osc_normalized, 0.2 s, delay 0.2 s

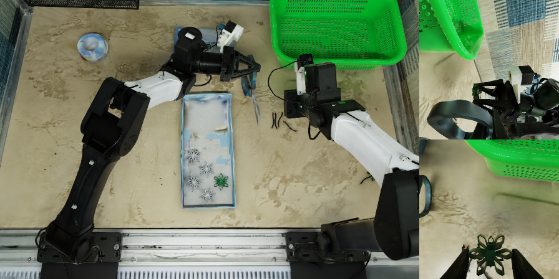R 377 -244 80, 55 5 -83, 10 -99 1, 46. L 445 -130 123, -8 -100 -3, -22 -1 98, 8. Camera 1 -2 870, 31 -1 -95, 0 -100 1

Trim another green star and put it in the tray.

[0.003, -0.004, 0.001, 0.000, 0.000, 0.000, 0.07, 0.000, 0.000, 0.000, 0.000, 0.000, 0.000, 1.00]
